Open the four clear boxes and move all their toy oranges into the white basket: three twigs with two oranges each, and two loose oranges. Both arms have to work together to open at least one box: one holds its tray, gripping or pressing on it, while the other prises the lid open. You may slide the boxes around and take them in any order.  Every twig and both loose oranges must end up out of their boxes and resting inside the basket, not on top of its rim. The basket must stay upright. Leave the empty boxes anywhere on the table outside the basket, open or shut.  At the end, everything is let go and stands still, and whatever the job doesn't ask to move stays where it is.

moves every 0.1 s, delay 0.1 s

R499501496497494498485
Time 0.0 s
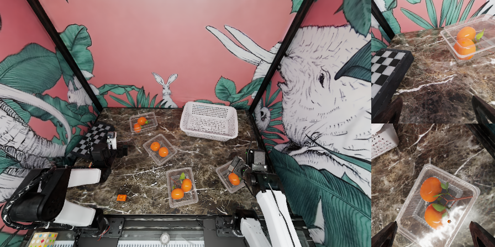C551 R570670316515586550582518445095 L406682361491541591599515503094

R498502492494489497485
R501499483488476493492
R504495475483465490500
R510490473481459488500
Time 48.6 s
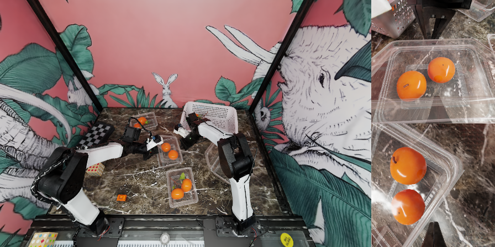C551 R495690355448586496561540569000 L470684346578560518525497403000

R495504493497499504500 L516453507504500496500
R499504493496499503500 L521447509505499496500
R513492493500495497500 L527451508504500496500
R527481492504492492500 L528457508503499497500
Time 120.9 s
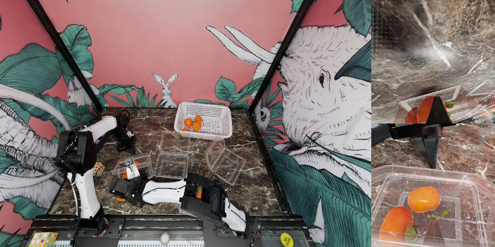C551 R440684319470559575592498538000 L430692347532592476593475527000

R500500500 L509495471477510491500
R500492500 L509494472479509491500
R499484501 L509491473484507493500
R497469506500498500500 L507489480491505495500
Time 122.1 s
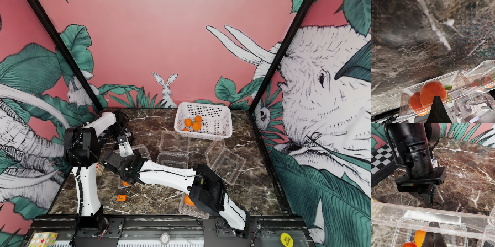C551 R433661335467559574592503539000 L427688345544582462589465528000

R485518537498494494500 L422464535539492488500
R484518536499494496500 L432460508540501497500
R482517535499494498500 L445458482537507504500
R485519529499494498500 L472470469523507504500
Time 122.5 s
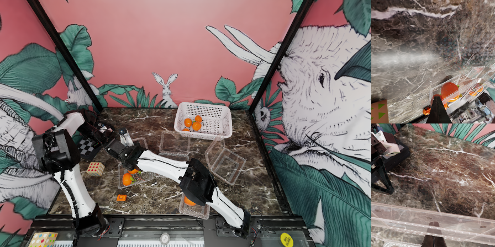C551 R430668348468562572591500541000 L401681351555583493581449529000

R486522525500494499500 L489485474513505503500
R489518515500495499500 L497497488507504501500
R490510510501495500500 L499501495504503501500
R489499506502496502500 L498496501505502502500
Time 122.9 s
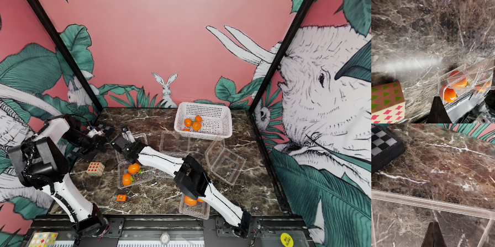C551 R428676355469565570590498543000 L397676342554584500582447521000

R490492504502497503500 L498495502505502502500
R490490504502498503500 L498495502505502502500
R491492504502498503500 L498495502505501502500
R493496503502498502500 L498495501504501501500
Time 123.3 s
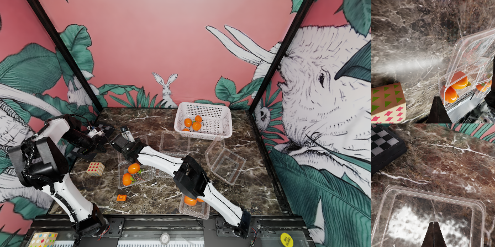C551 R427676356467564569590498544000 L397677342553585500583447519000

R495499502 L499495500503501501500
R496499502 L500496500
R497499502 L500498500
R498498502
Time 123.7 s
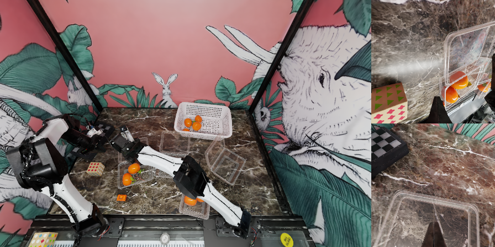C551 R426676356466563569589498545000 L396675342553585503584448517000

R499498502
hold
hold
hold
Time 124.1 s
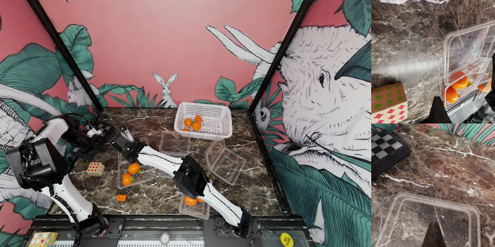C551 R426675356465563570589499546000 L396675342552585503584448517000

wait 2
R501498497
R502496494
R508491484497501500500
R514485474494501500500
R522490450479504501500
R525489428465507504500
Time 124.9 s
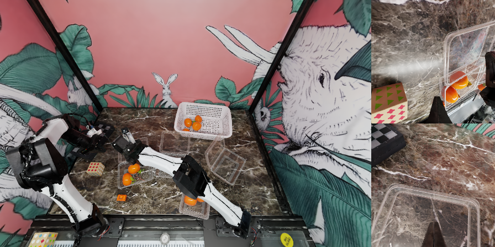C551 R429680353468567567589498545000 L396675342552585503584448517000

R524494416458511505540
R526506412454513502540
R521511431463511499540
R516509450474508498531
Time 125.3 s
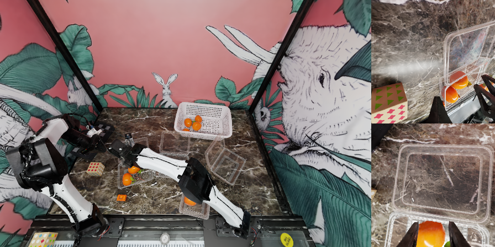C551 R433680333469585542592516536043 L396675342552585503584448517000

R510498470486506499523
R506493482492504500508
R505490487496502500500
R504489490
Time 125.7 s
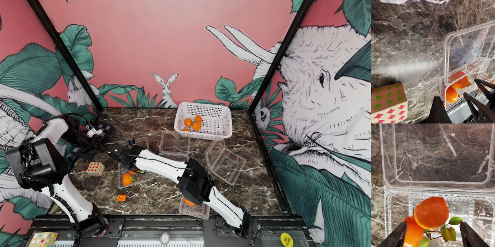C551 R435683325472591530594520528070 L396675342552585503584448517000

R504489491
R504489491
R503489493
R502488496
